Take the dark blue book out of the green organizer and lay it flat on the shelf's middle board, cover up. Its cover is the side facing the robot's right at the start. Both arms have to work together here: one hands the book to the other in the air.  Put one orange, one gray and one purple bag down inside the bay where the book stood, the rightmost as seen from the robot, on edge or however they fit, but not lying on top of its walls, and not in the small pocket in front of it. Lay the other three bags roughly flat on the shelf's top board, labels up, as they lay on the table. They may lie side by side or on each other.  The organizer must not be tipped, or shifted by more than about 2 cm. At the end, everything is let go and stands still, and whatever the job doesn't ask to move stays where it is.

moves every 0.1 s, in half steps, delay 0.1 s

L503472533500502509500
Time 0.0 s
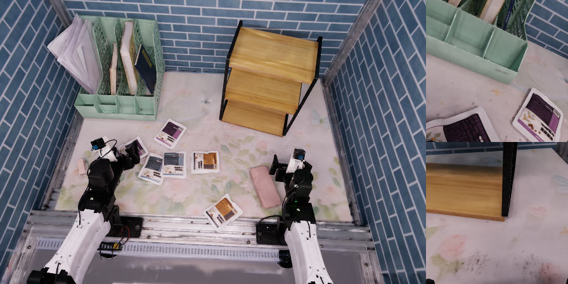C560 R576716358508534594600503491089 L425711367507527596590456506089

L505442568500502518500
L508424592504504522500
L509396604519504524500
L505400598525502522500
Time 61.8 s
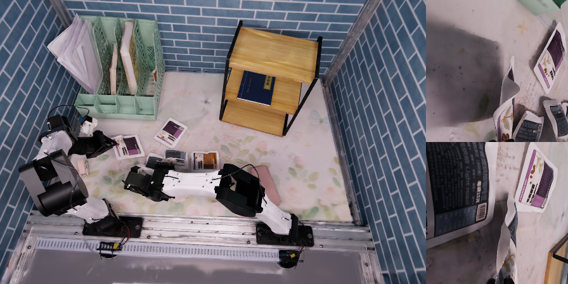C560 R466718352500567574517427566003 L413716370550573546575436519004

R491446500513504514500 L504466505513504493500
R493450501514504512500 L505468507514504491496
R492446503516504513498 L506466510516504490497
R491446504516504513498 L507466513516504490497
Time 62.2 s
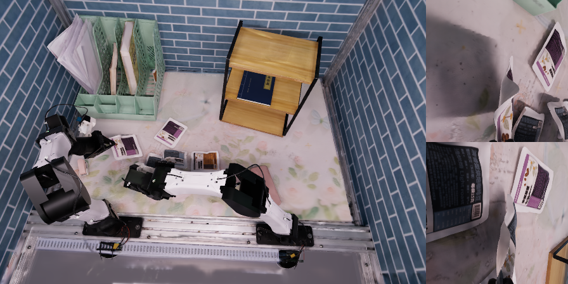C560 R466718351499569573517429568003 L412716369549574546576438520004

R493448505516504513498 L509466514516504490497
R492448507517504511498 L511470513515504490497
R494456508513504509498 L511476508512502490497
R494470508510502507498 L509482505508502493497
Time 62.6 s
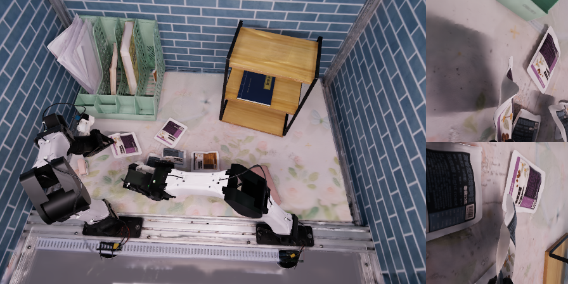C560 R465714351498566575521426564002 L412714370551571548574435516004

R495484506507502504498 L508488502506502497497
R495494504 L504494502
R496498503
hold
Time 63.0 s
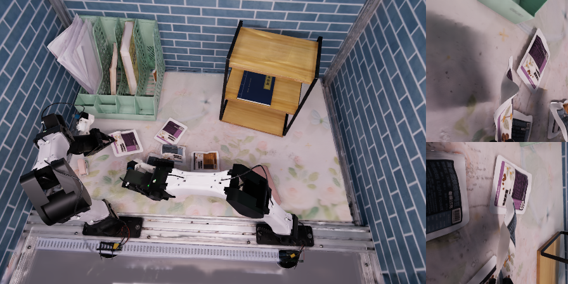C560 R465711352498563578523425562002 L413712371553568550573433514004

R498504499
R499506497
R499506497
R498506499
R500506500
R500506500
R500506500
R500506500
R540478510501500498498 L517470520503500515497
R577450520505502496498 L534440543508500531497
R611424529506504492498 L547414556512498547497
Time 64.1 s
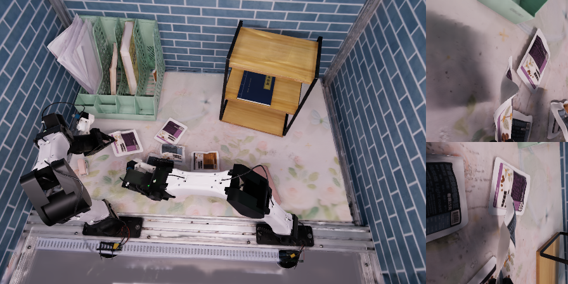C560 R468710352498563578521424562002 L416709372551571549576436512004

R623400542510506494498 L543406565515494553497
R610408540514508491498 L523430555509484548497
R599432531513506484498 L510454546505480543497
R585450524511504479498 L502468539501480541497
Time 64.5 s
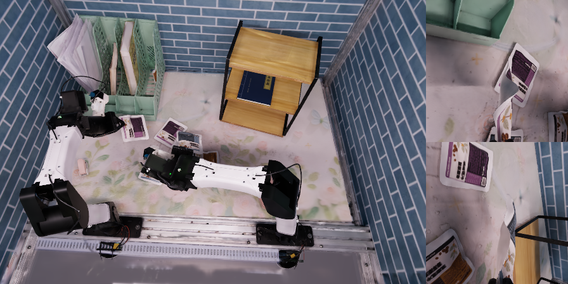C560 R484693358499558582527421556002 L426695381536576554590456503004

R568474517507504479498 L495478531501482532497
R570466517509506478498 L498474538501484532497
R575456517511508479498 L501476541498484533497
R585444515514508478498 L508470549499486536497
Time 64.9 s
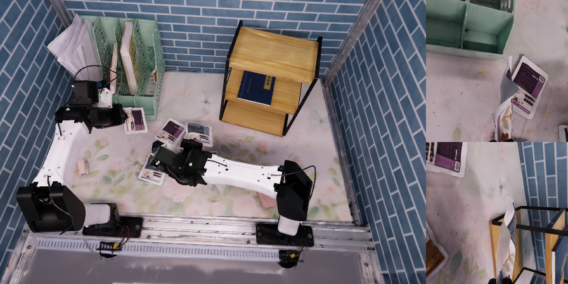C560 R491687360504554584523417552002 L428690385522580556595470504004

R572454513510508481498 L506474539500488530497
R571450510511508479498 L499476545502486530497
R571450508512508477498 L498476551503486533497
R578440507513510475498 L505470564504488536497
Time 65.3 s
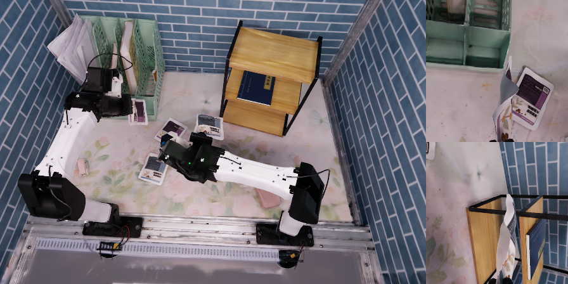C560 R500679362510548587520413546002 L431684392511581557599484504004

R567446506513508480498 L504478552504490531497
R567442506513508480498 L497482553506488532497
R567436506513508480498 L493486557506486535497
R574428505513510480498 L497482571507488538497
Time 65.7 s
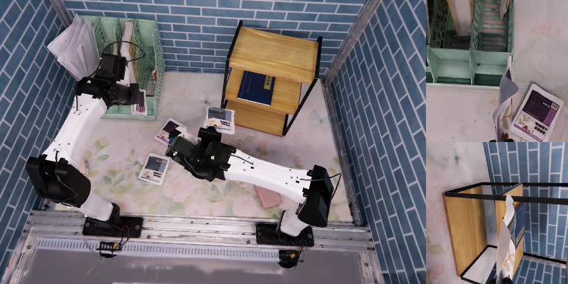C560 R508670363516542590516409539002 L434679400500581559600497505004

R563438504511508483498 L498488560508490531497
R565436505513508484498 L492494559508490531497
R567436506512508481498 L488498561509490534497
R574430509512508481498 L493494578513492536497
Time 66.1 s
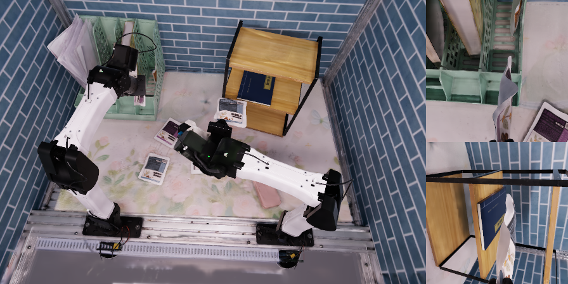C560 R516660363520535591513407533002 L435678409489578561599510506004

R562444507510508485498 L495498565511494531497
R561444514509506487498 L495500570509494525497
R562446519509506487498 L494500580510494519497
R570442526509504487498 L497500596510494515497
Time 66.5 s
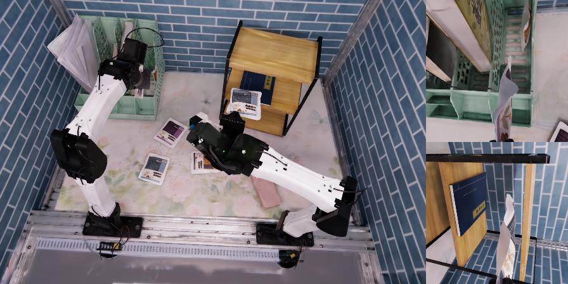C560 R526651365525530592509405528002 L435677419481575564598520506004

R555456520507504490498 L495508574507494513497
R551464527506500489498 L495516570505494512497
R548472538503498490498 L490520567503492511497
R557474550502496492498 L489520580504492509497
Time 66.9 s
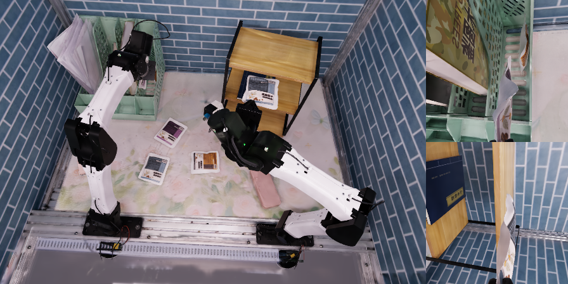C560 R537643369530524592507403523002 L438678430480573566597522506004

R538478540502494496498 L486524565503492508497
R531480544501490498498 L486538553500492509497
R531488552501488498498 L487546545498492508497
R543490565501488498498 L492550554500494509497
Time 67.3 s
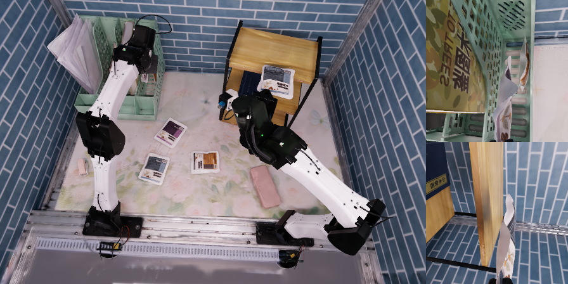C560 R547639375532523592507403522002 L438682439479572566597523506004

R529492552501486498498 L491544547500494509497
R521490554502484501498 L489550542500492509497
R522492561502482501498 L489550537502492510497
R534492572503484504498 L491552543503492508497
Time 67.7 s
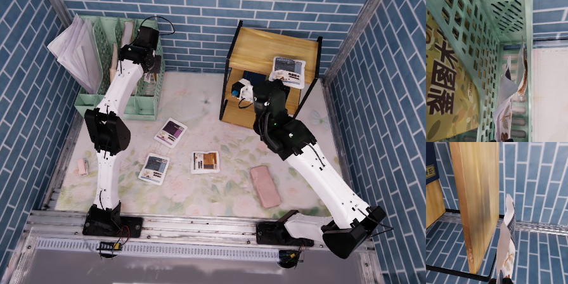C560 R556637383532523592506403522002 L439688444478573565597524505004

R521494563503486504498 L490542540505492507497
R504496570504482502498 L492544537507492508497
R499494579505482503498 L491542529507492508497
R509494591507484504498 L492546528507492508497
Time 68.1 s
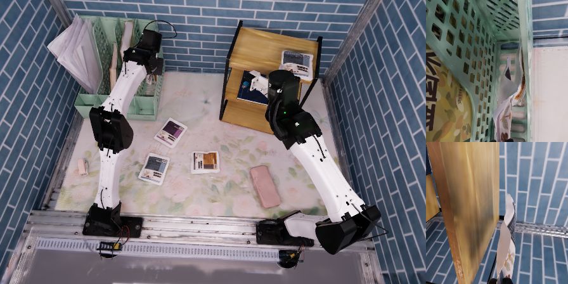C560 R562639393531525592506403524002 L439694447477573564597525505004

R507494573507488504498 L492538523507492508497
R500504570507488504498 L495542522506492510497
R499514572508488502498 L498550521506494510497
R497510562510488503498 L499548520506494510497
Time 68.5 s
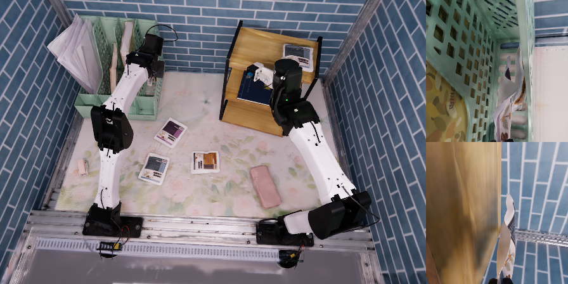C560 R565642403530526592507403525002 L439699449476572565596527506004

R500522547508490502498 L496540516504494509497
R494526533508490502498 L496518516508494506497
R492524523503490504514 L496510516508494506519
R492518519494492503505 L495514513506494505519
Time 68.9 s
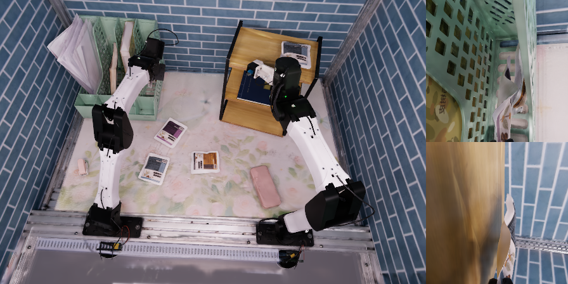C560 R566646408529525592507403524005 L439702450475572565596527506008

R495504518486494506513 L495514509503494506515
R495496518479494509508 L495514509503494506500
R499496515474494511522 L496490498502494505500
R501510512468494513515 L499466488500496504500
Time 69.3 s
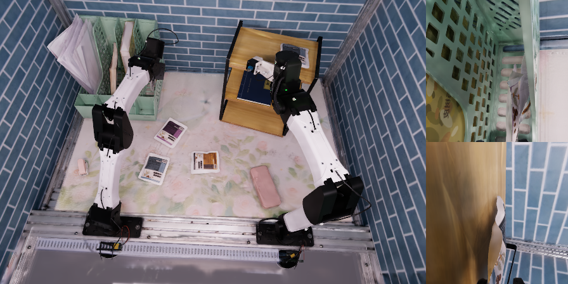C560 R566642411528530591509405529024 L438701451473570566595529509022

R492526489470494509508 L504442471
R485534465477494506500 L507424456
R482538461482494504500 L505434455
R480510449491496504500 L499424436
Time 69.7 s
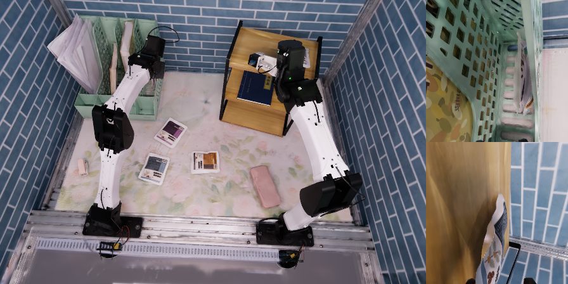C560 R565644408527541587511409539031 L438698447471571564595532507022

R478482439495496504500 L496410421505498496500
R480470431 L494406409505498494500
R489478447 L497416433508498493500
R486484450492504511500 L500436432502502488500
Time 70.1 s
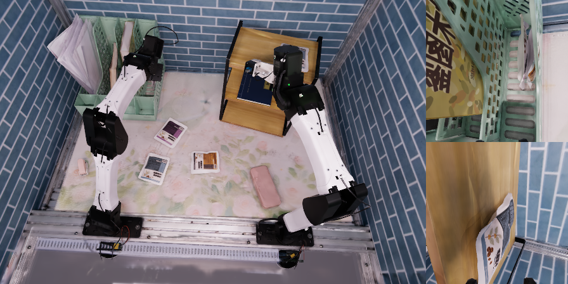C560 R562640400524542588511409540031 L438688437472571564595531507022

R480494449485506519500 L498460422494506481500
R474500450482506522500 L500474419489510478500
R472526458474508527500 L502474411487514468500
R471554465465510532500 L503476409486516463500
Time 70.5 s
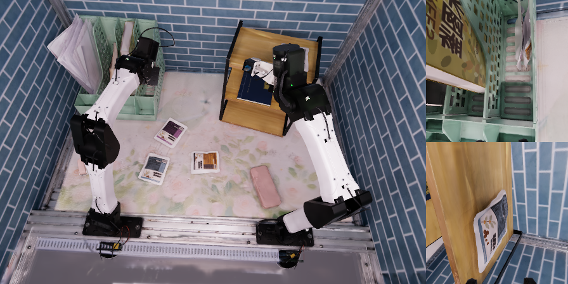C560 R558634392521546586521412542031 L438686426479576562597525501022

R476560476468508526500 L498484422488514467500
R472564476467506528500 L501496421486516466507
R468562474467506532500 L505510417485518465507
R466552478472504533500 L508512425485518468500
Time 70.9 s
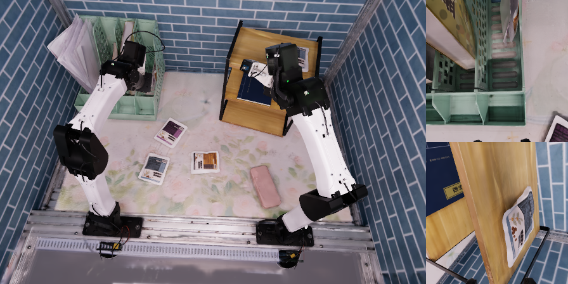C560 R555640388520559578534421551031 L436688414493583555599511495028

R465558481472504533500 L507510427488518467500
R465566481469504533500 L509510426489520465500
R464564483472504533500 L509514426489520465500
R462568487471504534500 L509514426490520463500
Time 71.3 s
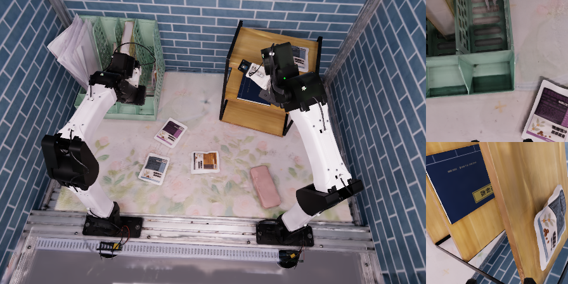C560 R552646386514570570547433557031 L435694402507588547599498489028

R462570487470504536500 L512514425490522463500
R463570489471502534500 L513514428492522464500
R462582491468504535500 L514512426490522463500
R463590492465504536500 L516514422489524460500
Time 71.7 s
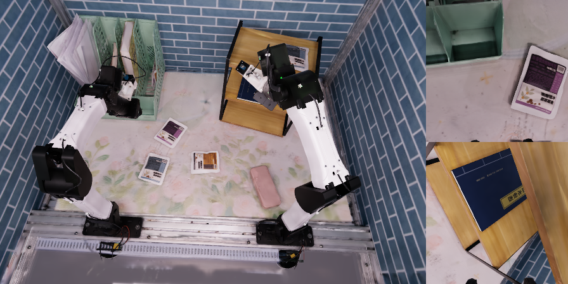C560 R547652384504577564557446562031 L433701391523590538597482483028

R469584495469504533500 L515510429492522464500
R466582496470504536500 L517510421490522463500
R462582496471506539500 L518510414489524460500
R462570498474504536500 L518508419488522462500
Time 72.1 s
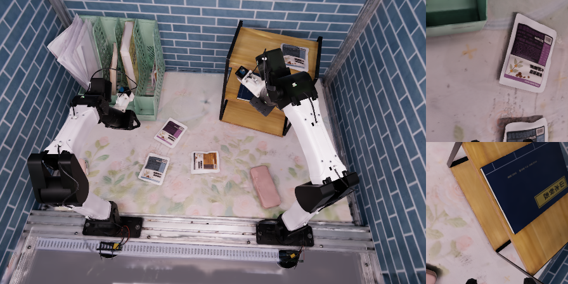C560 R545664383496585552566463566031 L433706381538588530592468478028

R462568498475506539500 L517510416486522461500
R461566497474506541500 L519512413487524459500
R464564495476504537500 L517510416488522462500
R462562491475504539500 L517510412487522459500
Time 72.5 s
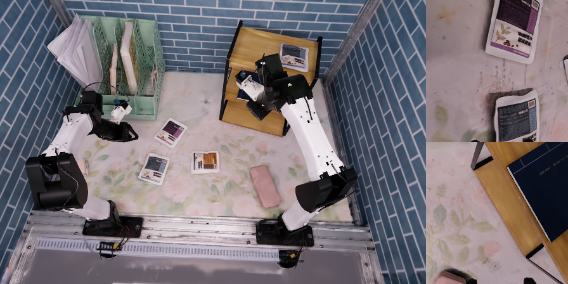C560 R541673382486589543573480566031 L431713370551584520585454475028

R460562490475504539500 L520510411487524459500
R463556489476504537500 L520510415487522459500
R459558483473506542500 L521500439490516468500
R457562479470506548500 L524490463493510474500
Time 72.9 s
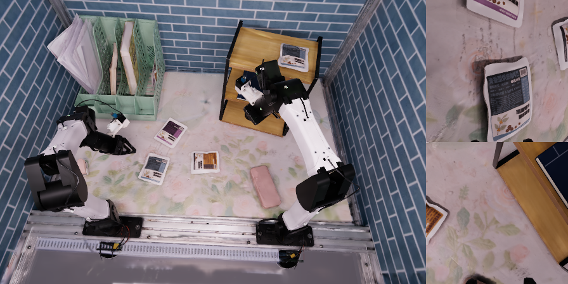C560 R538681380474591534577498564031 L431717359562578510576443471028

R453568473467508550500 L523480478497506480500
R450562471468508553500 L521480482496502482500
R447556472468508556500 L520482483493500483500
R447552472468508556500 L518482482493498483500
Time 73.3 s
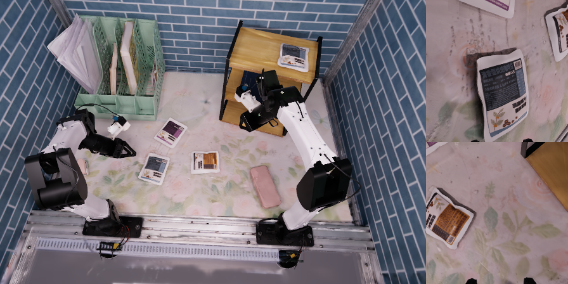C560 R533694376459589520578523557031 L432717358564576509574441467028

R447550472468510558500 L516486486494498486500
R447550472468510558500 L510490489496498491500
R449550473468508556500 L505492494497500494500
R455544479473508551500 L504496497
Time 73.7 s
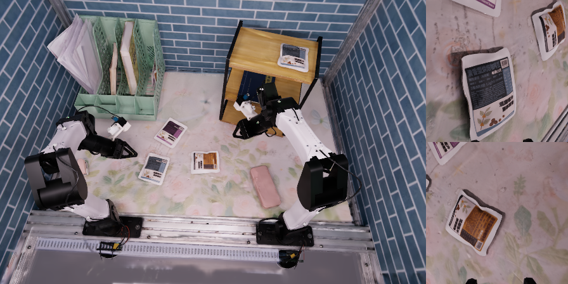C560 R527703371442581511575548547031 L434715357569572507570436469028

R458538485476506546500
R469524490484502535500
R472520492484502530500
R476518490485502528500
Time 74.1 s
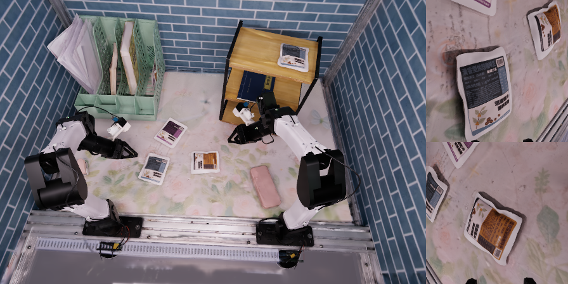C560 R523708371432573508569561540031 L434715356570571507570435470028

R481524485483502527500
R483526484483500525500
R483522484483500523500
R485520485484500521500
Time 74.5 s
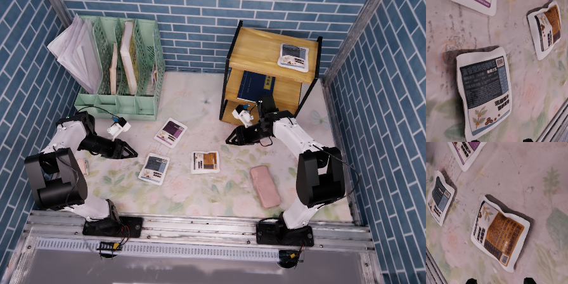C560 R522711370427568506565567536031 L434715356570571507570435470028

R484520483484500521500
R486520484485500519500
R490514485486498518500
R491508486490498515500
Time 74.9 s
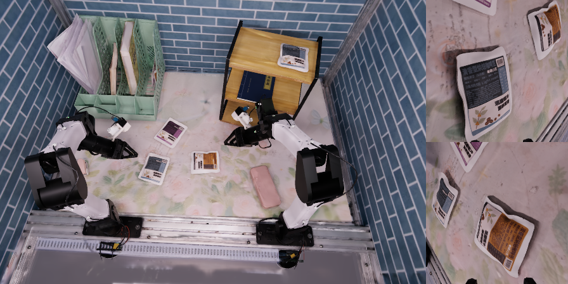C560 R520713370424565505563571533031 L434715356570571507570435470028

R494506486491498513500
R494506486491498513500
R495506484489498512500
R497504485490498511500
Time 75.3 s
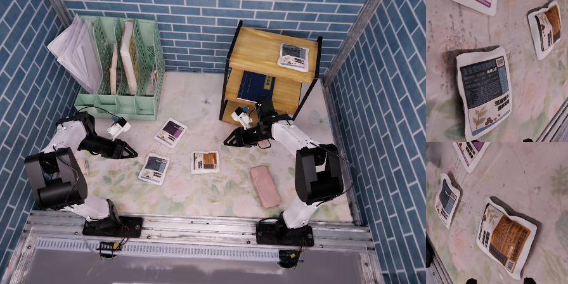C560 R520714369422563504561573532031 L434715356570571507570435470028

R497502489494498508500
R497500492
R497500496
hold
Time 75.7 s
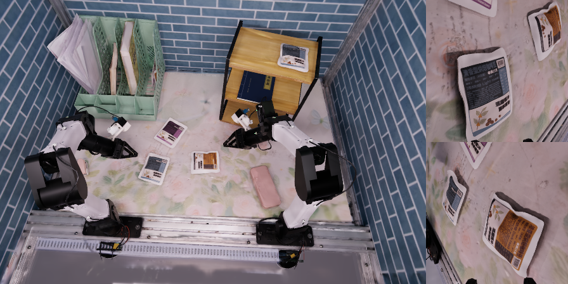C560 R519714368420560502558576530031 L434715357570571507570435470028

hold
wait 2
R497530501491500495500 L501530494489496499500
R490558502480498494500 L503558490478492495500
R487578502474498493500 L506578485469492490500
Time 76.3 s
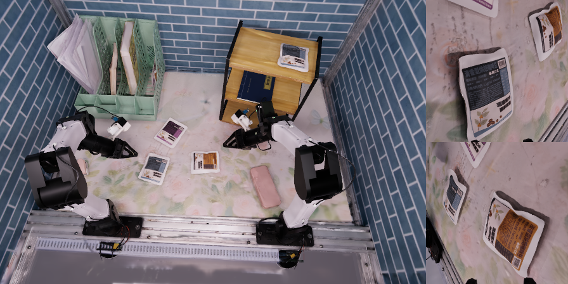C560 R519718368420561499558577527031 L434717357570571506570434472028

R487576507474500493500 L508584480464492490500
R487552511481500492500 L507570486471494491500
R488538514487500495500 L506558489475494491500
R492528511491498495500 L505546491480496494500
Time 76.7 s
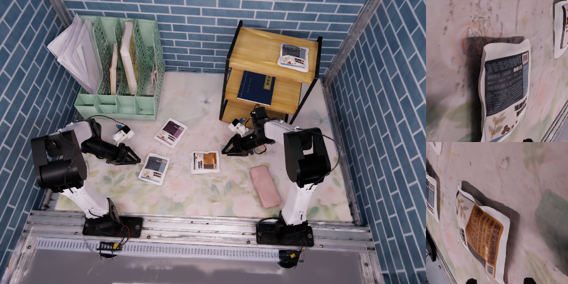C560 R518730367422562489561578514031 L434729355573569496567428485028

R495526506491498495500 L506538489483496493500
R495524504493498496500 L506530489485498494500
R495520504493498496500 L506528489485496494500
R495516504 L506522489487498495500
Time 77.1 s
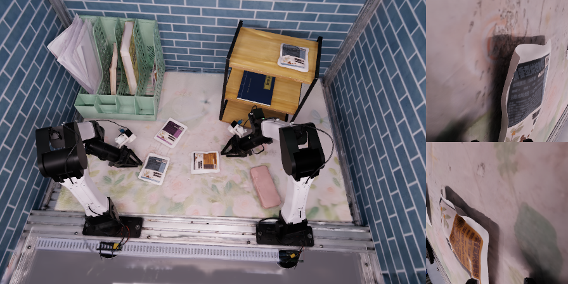C560 R518734368422562486561579511031 L434735355574567491566426491028

R496516503 L505514491493498496500
R490518497498498495500 L514510491
R482518495499498493500 L522512489
R471518491497498492500 L529512488
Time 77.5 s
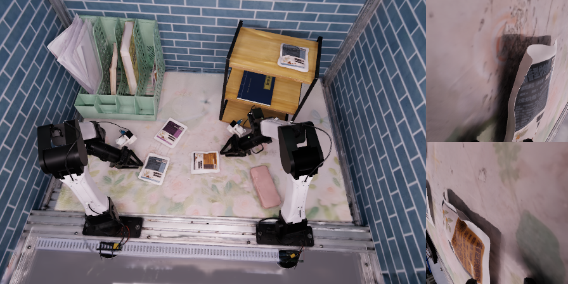C560 R517734369421560486559580510031 L435736355575566491565425493028

R465518489498500490500 L535512485
R465518489498500490500 L535512485
R467520490498502490500 L535512485
R470520489498502490500 L532512485
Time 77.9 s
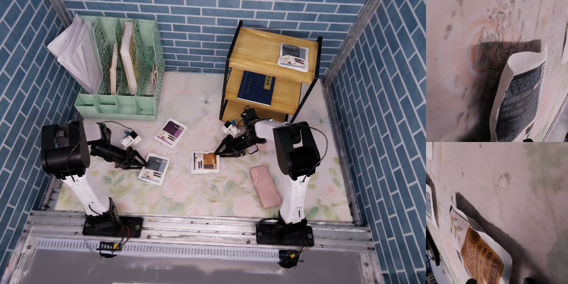C560 R510734368421559485558581511031 L441736354576564491563423493028

R469520486497502489500 L532512487
R481518488498502487500 L520512488
R493518492498502487500 L508510489
R504516493498504487500 L501508489
